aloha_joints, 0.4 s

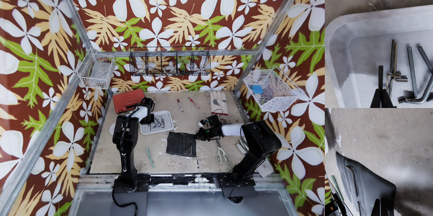R joints 14 100 41 -9 -40 32, 277 -120 17, 12 68 -73, -12 -71 -69, 0. L joints -14 116 81 -43 -4 -17, 405 214 36, 19 2 -98, 4 -100 -1, 4. Camera -118 114 892, 61 -1 -79, -5 -100 -2
[-0.246, 2.024, 1.406, -0.754, -0.062, -0.302, 0.05, 0.249, 1.743, 0.707, -0.149, -0.699, 0.560, 0.00]

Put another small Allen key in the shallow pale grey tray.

[-0.246, 2.015, 1.442, -0.764, -0.052, -0.283, 0.00, 0.256, 1.770, 0.704, -0.158, -0.645, 0.554, 0.00]
